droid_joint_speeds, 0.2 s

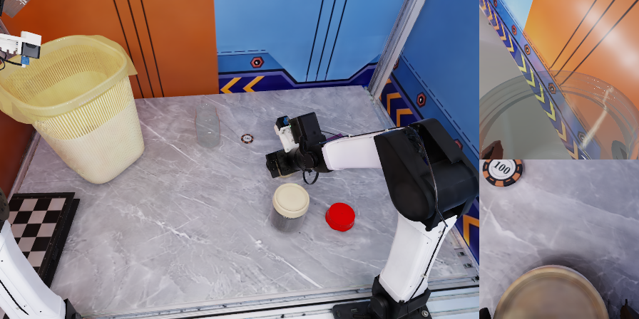R joints 17 107 56 -1 -1 -1, 427 -177 26, 59 18 -79, 29 -96 0, 93. L joints 23 117 106 54 52 114, 530 379 484, 72 -56 41, 70 56 -45, 83. Camera -108 13 714, 62 -7 -78, -11 -99 1

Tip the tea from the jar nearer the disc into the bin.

[0.00, -0.42, 0.08, -0.49, 0.00, 0.00, 0.00, 0.00, 0.00, 0.01, -0.02, 0.00, 0.00, 0.54]
